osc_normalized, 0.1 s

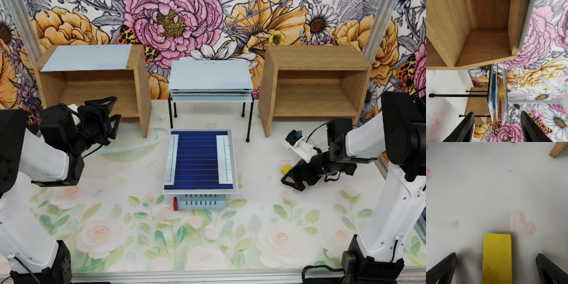R 351 -259 16, 46 45 -76, 70 -71 0, 89. L 412 247 203, 91 -40 -1, 1 0 100, 55. Camera -246 11 664, 75 -3 -66, -3 -100 2

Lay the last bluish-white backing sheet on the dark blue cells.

[0.000, 0.000, 0.000, 0.000, 0.000, 0.000, -0.98, 0.057, 0.062, 0.030, 0.002, 0.010, 0.114, -0.51]
